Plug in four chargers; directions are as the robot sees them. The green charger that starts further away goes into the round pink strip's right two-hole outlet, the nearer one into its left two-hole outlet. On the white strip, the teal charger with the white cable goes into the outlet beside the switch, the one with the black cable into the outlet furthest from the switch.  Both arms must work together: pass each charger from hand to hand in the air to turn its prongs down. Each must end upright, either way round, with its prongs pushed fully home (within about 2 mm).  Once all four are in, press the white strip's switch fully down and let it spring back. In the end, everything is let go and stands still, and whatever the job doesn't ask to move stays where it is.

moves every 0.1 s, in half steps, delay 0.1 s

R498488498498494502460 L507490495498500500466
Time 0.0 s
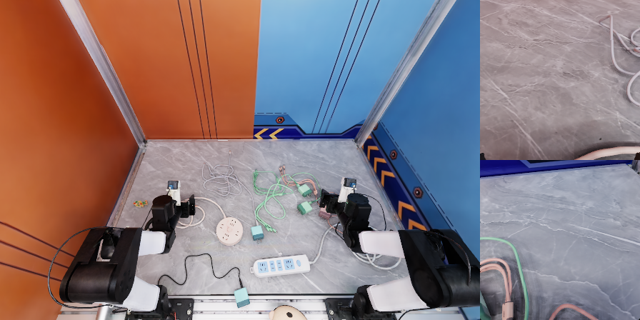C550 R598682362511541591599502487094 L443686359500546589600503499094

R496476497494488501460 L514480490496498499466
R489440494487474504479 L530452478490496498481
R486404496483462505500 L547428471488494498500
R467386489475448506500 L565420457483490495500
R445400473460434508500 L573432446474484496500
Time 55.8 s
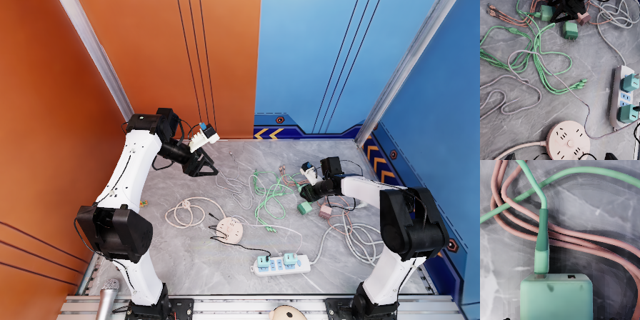C550 R575696371477588540588501548059 L483631351575566505534468411056

hold
hold
R500502498500498500460
R500502498500498500460
R500502498500498500460
R500502498500498500462
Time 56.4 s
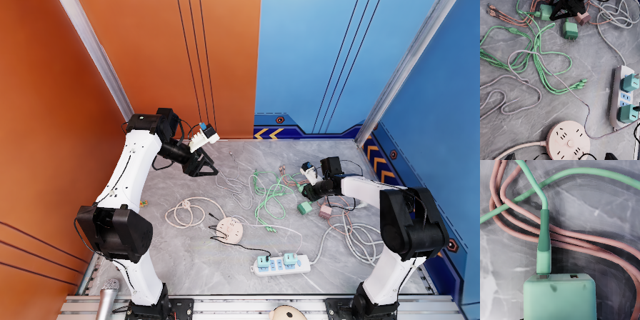C550 R575696371477588540588501548039 L483631351575566505534468411056

R500502498500498500462
R500502498500500500462
R500494498 L512504500494498499500
R500484498 L524508500488496498500
R497464495502496500490 L555518498474492498500
R495442491504494501490 L587528499462492498500
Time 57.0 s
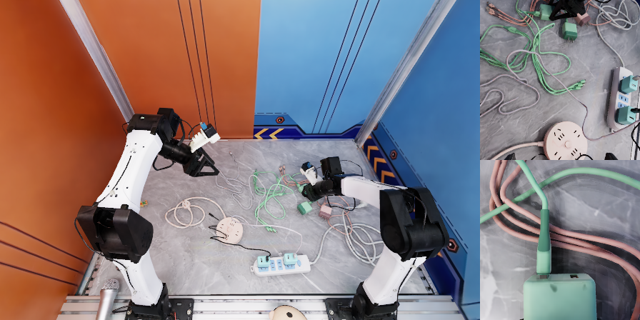C550 R575696371477588540588501548039 L485631351575565504535464413056

R483424477514484504490 L615540500447488500500
R471406467525474506490 L631546506439482501500
R455408451539458510490 L632540508441478501500
R441424434547446513490 L628532508443476499500
R432438431550438514490 L616528506454478497500
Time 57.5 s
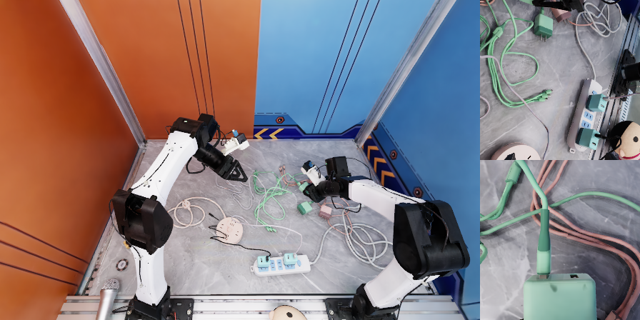C550 R571686363468582547580496560039 L510642348574566484541437434056

R427436436556434517490 L607528504462480494500
R424426442562432518490 L591530502477486494500
R422420441566432518490 L581536500487490492500
R422420439568432519490 L573544499493494493500
R421422435566430518490 L571546499497496493500
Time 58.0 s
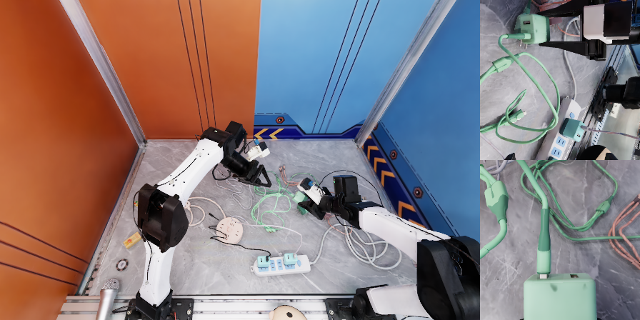C550 R560679350443564552553481582039 L526651346574563478546428449056

R430426441560436517490 L566530502503496492500
R436432444556442517490 L560526503505498493500
R452442458545456513490 L543518507505498495500
R465454466533466511490 L530510513507498495500
R477464480523478508490 L518508515507498497500
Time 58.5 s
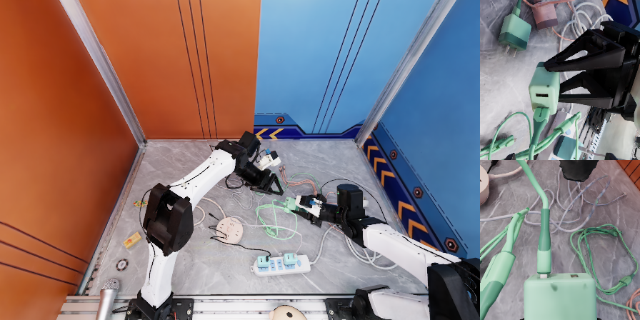C550 R550671341424546546530461587039 L535655344576561478545426449056

R484472483515486506490 L512510512
R488480486509490505490 L509512507
R492482487507492505490 L507512507
R492484489507494505490 L507512505
R494484489505494505490 L507510505
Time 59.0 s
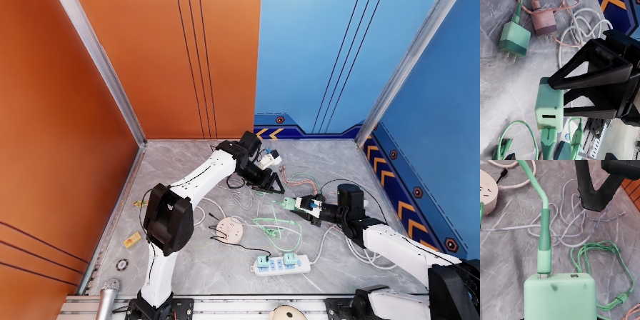C550 R549670341422543545526457587039 L536655345577561479544426449056

R493486491505496505490 L507510505
R495490493 L506510503
R499496496 L502506502
hold
hold
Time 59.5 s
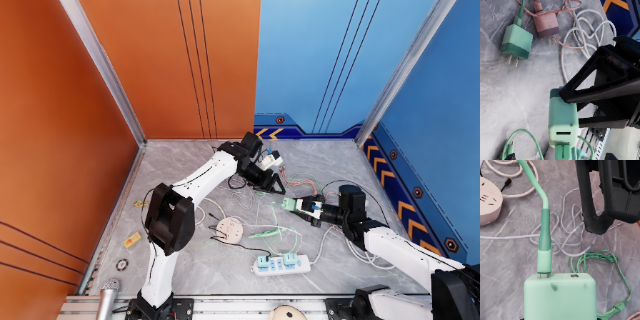C550 R548668339420540544525455586039 L537657346576561480545427448056

hold
hold
hold
hold
L505502497
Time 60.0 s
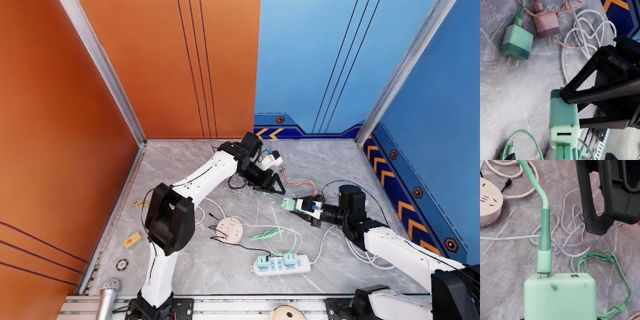C550 R548668339420540544526456586039 L537657346576561480545427448056

L509506493
L521516485
L532522479502498500500
L527514484
L528504490505496497500
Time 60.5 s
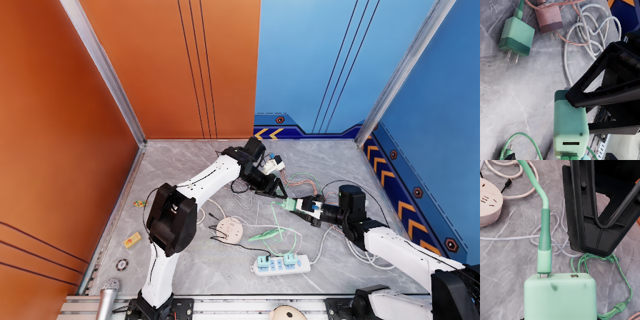C550 R548668339420540544526456586039 L540663342574563477546427450056

L525492498507496495500
L524494500507496495500
L523492495507498495500
L519488497507498495500
L514490498507498495500
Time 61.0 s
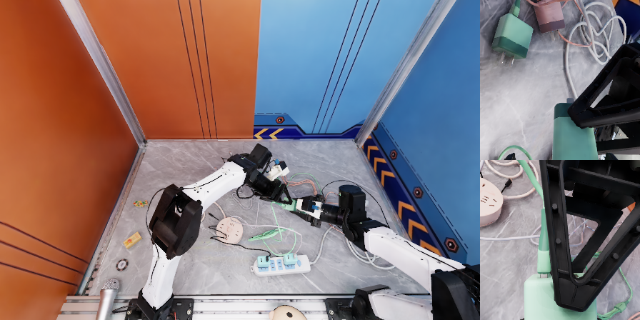C550 R548668339420540544526456586039 L544666341575563479547427450056

L514490500507498497500
L516490498507500497500
L519490497505500497500
L514490498
L510492502
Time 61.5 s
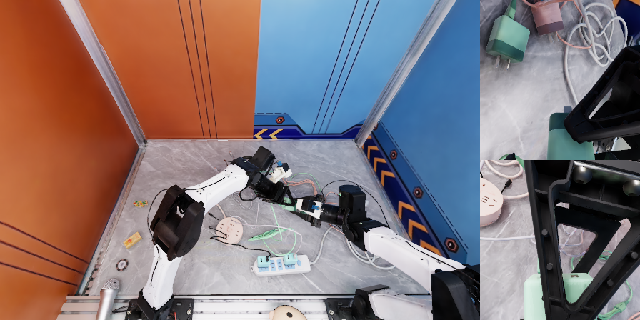C550 R548668339420540544526456586039 L546667340575562480546428449056

L508494501
L506494503
L504494501
L504494501
L504494501
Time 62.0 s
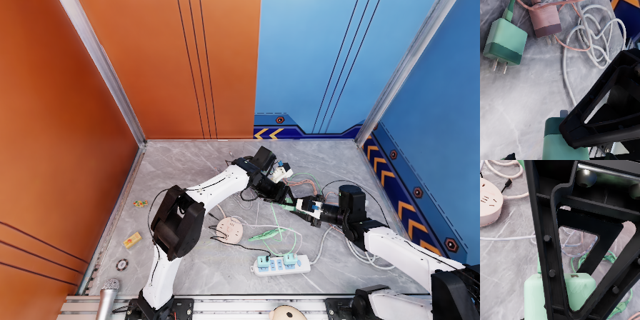C550 R548668339420540544526456586039 L547667340576562480546428449056

L504496501
L502496500
L502496500
hold
hold
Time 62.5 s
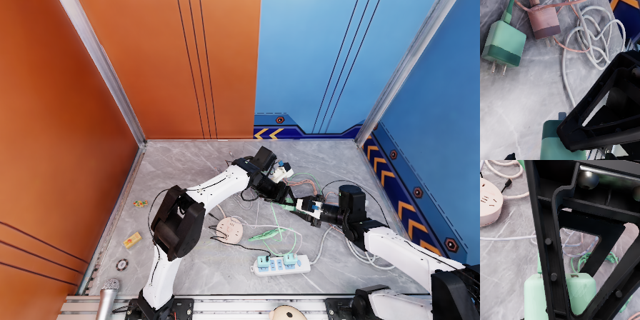C550 R548668339420540544526456586039 L547666340576562481546428448056

L500498500502500498460
L500496500502500498460
L500498500500500500462
L498498502502500500476
L498498502502500500476
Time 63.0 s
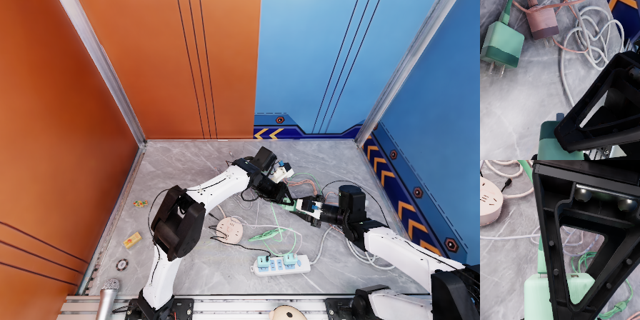C550 R548668339420540544526456586039 L548666340576561481545427448025

L498498502502500500476
R498500502500500500522
R498500502500500500522
R500500502500500500520
L498496498
L499494496
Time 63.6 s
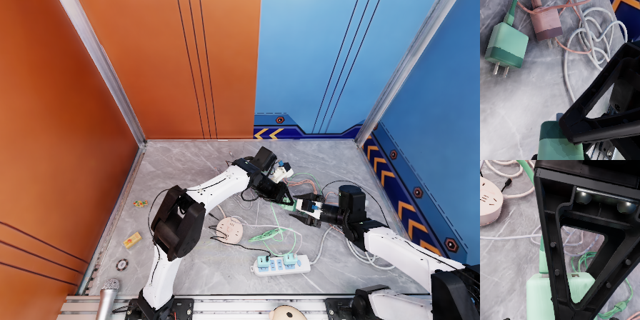C550 R548668339420540544526456586059 L547667340576563482547428448025

L499494496
R507496497 L500492498
R513492494 L500492498
R531484483 L498492498498500500490
R545480472498500500500 L499494496
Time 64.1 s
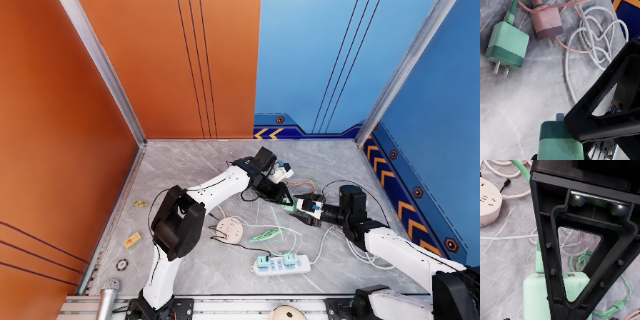C550 R550667339420539546527455585059 L547667340576563482546429448025

R550482467491508503500 L489496492498500512490
R546488467487514506500 L479500491497498522490
R536502477478530511500 L465504489496496540490
R528518488469546516500 L455508487496494552490
R524528502463560519500 L446522482494494564490
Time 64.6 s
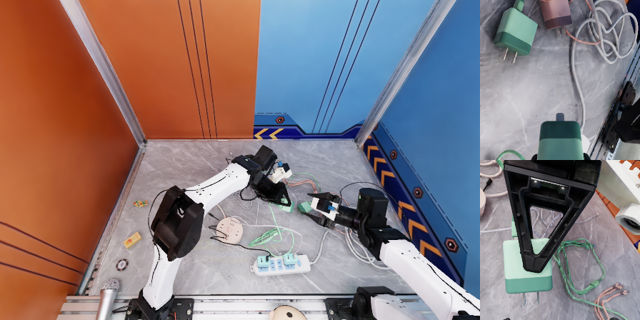C550 R559661337427537557541457581059 L544664339568571482555434448025

R526524518463572519500 L435546476490492575490
R530516529467578519500 L425566472485490583490
R537512536469584519500 L417574471483490586490
R543514537471586520500 L408568468483488586490
R547514536471588520500 L402558467485488585490
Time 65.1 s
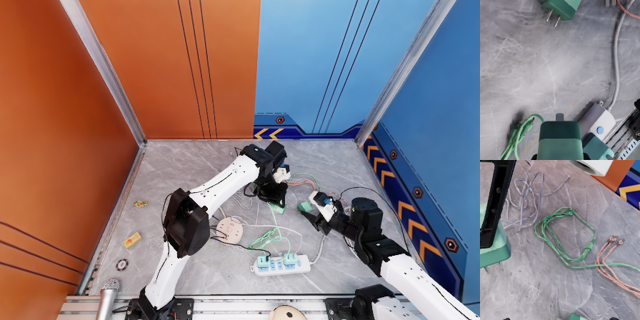C550 R561664339449545574573478564059 L536667337538591483576459451025

R549512534473590518500 L389550461486486579490
R549508534473590518500 L379544457489488573490
R549500536475592516500 L368542453490488565490
R551496534475592516500 L362534452491490559490
R552496530475592516500 L377514461497492546490
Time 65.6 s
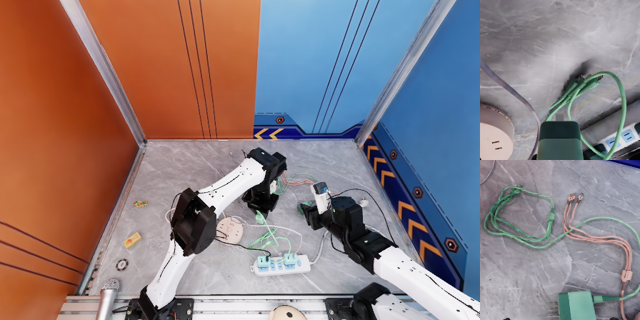C550 R565667343482556581597494525059 L517677329502597476589487455025

R551500524476590514500 L395504472501494535490
R550506518476590514500 L416508483500492524490
R547512511474588512500 L432516492501492518490
R544520503474586512500 L454512499502494514490
R539524494474586510500 L468506499502496510490
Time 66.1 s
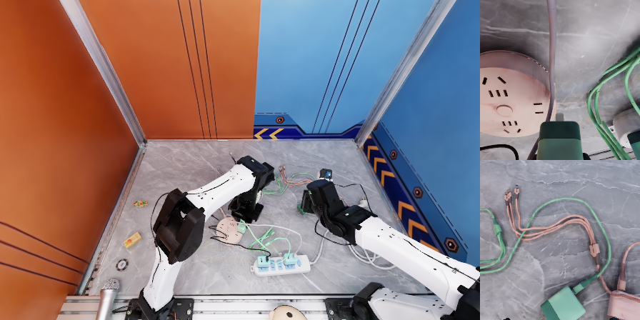C550 R570667350514569571597506475059 L505679324493597476590496457025

R535532485472584510500 L476500500500496510490
R532534479471582508500 L476498498500496510490
R533538473471582506500 L476496498498496512490
R531538468469582505500 L474496498498496512490
R531536466471576504500 L477496494498496510490
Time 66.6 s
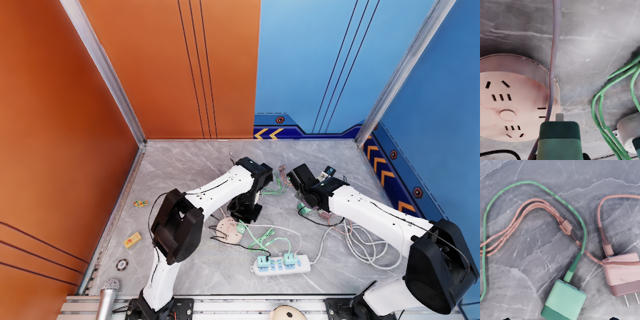C550 R570673351534582546573508432059 L505679325493597478590497457025

R529532466471570504500 L481496495497498510490
R530526464474556500500 L487498494497498506490
R529520466476542498500 L493498495
R526512465481526495500
R523508469483514493500
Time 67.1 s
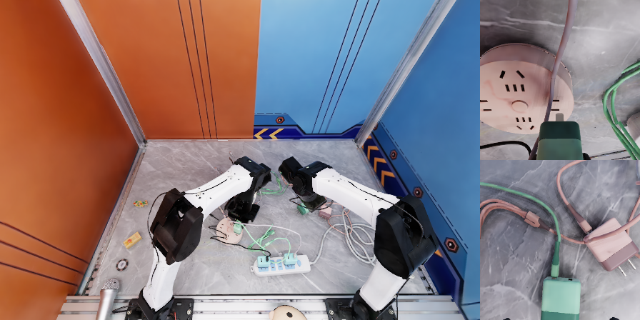C550 R571677350540587527547506412059 L502679324489597476591500458025

R520504475485508492500
R519504481487504490500
R519502483487502490500
R519504483487502490500
R519504485487502490500
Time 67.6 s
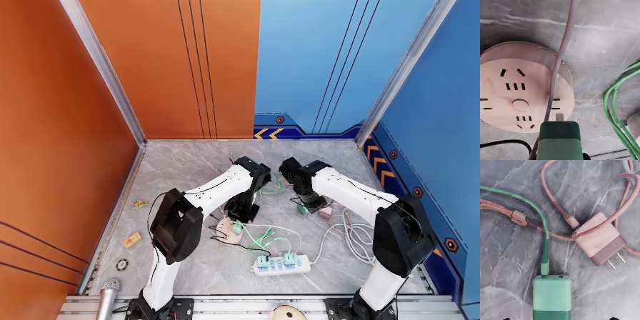C550 R572677348541588524544504410059 L502679324489597476591500458025

R514502488491500493500
R509500493495500493500
R507498497
R504498501
hold
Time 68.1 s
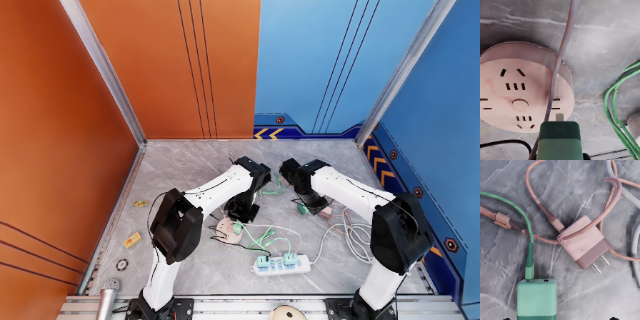C550 R573678347544588519544498410059 L502679324489597476591500458025

R501498504
hold
hold
hold
hold
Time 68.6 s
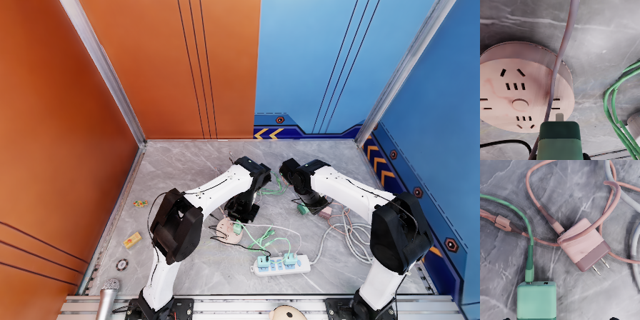C550 R574677347545587520544498410059 L502679324489597476591500458025

hold
L502494502
L503486507
L506468515504500499490
L509454524507500497490
L509452536509500493490
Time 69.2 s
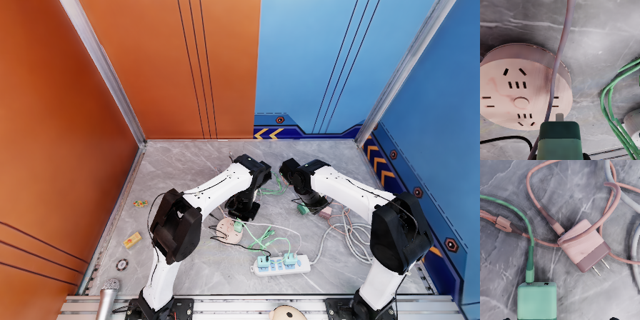C550 R574677347545587520544498410059 L504674327492598479591499458025

L507460546511502492490
L505478549509502493490
L505496547507504495490
L506510541504504499490
L507520533502506500490
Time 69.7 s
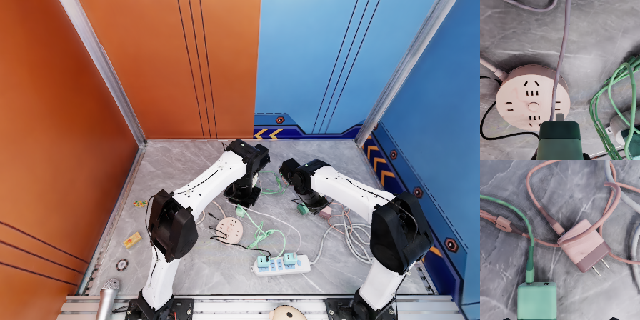C550 R574677347545587520544498410059 L505665335500599489591495460025

L508524528
L508522526
L508520528500504502490
L506520527500504502490
L506520527500504502490
